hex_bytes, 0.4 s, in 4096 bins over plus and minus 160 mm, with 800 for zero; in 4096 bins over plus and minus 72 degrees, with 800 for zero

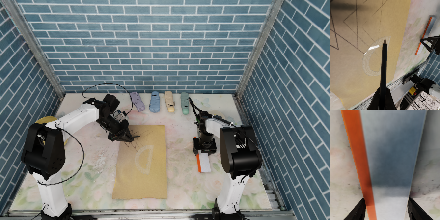R 197 845 451, 2 100 -3, 100 -2 1, 58. L -152 739 462, 61 78 -13, 79 -60 10, 6. Camera 862, 1 75 66, 100 -1 0

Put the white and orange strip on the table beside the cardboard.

7FB8038048007FC8026D9800800800800800800FFF
